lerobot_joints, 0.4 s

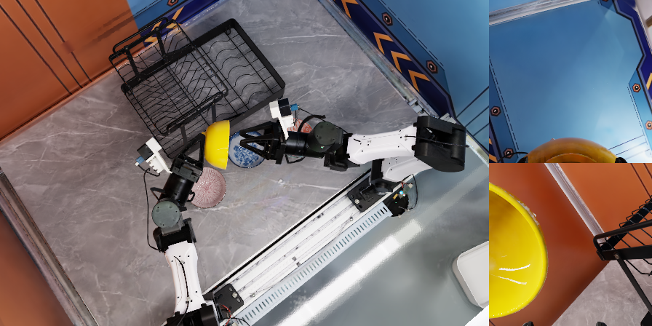R joints 44 72 25 56 -6 36, 269 -24 278, 64 75 16, 68 -45 -58, 32. L joints -20 72 38 53 41 -89, 305 78 356, 45 -86 24, -32 10 94, 50. Camera -53 215 1426, 23 -17 -96, -60 -80 0
{"right_j1.pos": 43.6, "right_j2.pos": 72.2, "right_j3.pos": 25.4, "right_j4.pos": 55.8, "right_j5.pos": -5.6, "right_j6.pos": 36.3, "right_grip.pos": 34, "left_j1.pos": -19.6, "left_j2.pos": 72.1, "left_j3.pos": 38.2, "left_j4.pos": 52.5, "left_j5.pos": 40.9, "left_j6.pos": -89.3, "left_grip.pos": 53}

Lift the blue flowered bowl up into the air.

{"right_j1.pos": 45.2, "right_j2.pos": 68.1, "right_j3.pos": 28.6, "right_j4.pos": 35.2, "right_j5.pos": -3.4, "right_j6.pos": 30.2, "right_grip.pos": 40, "left_j1.pos": -8.5, "left_j2.pos": 80.0, "left_j3.pos": 50.4, "left_j4.pos": 52.1, "left_j5.pos": 53.6, "left_j6.pos": -80.3, "left_grip.pos": 29}
